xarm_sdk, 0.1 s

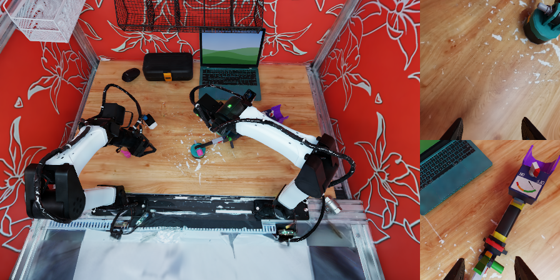R 278 -122 195, 59 -29 -75, -58 -80 -15, 48. L 222 209 77, 17 -53 -83, -74 -63 24, 59. Camera -154 -33 869, 46 0 -89, 2 -100 1
right.set_servo_cartesian([277.7, -122.1, 195.1, -168.9, -40.2, -43.2])
right.set_gripper_position(428)
left.set_servo_cartesian([221.9, 209.1, 77.1, 163.6, -29.9, -41.5])
left.set_gripper_position(521)

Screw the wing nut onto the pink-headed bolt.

right.set_servo_cartesian([287.6, -147.1, 166.5, -174.9, -35.1, -51.1])
right.set_gripper_position(429)
left.set_servo_cartesian([215.8, 248.8, 81.9, 168.7, -17.8, -32.5])
left.set_gripper_position(509)
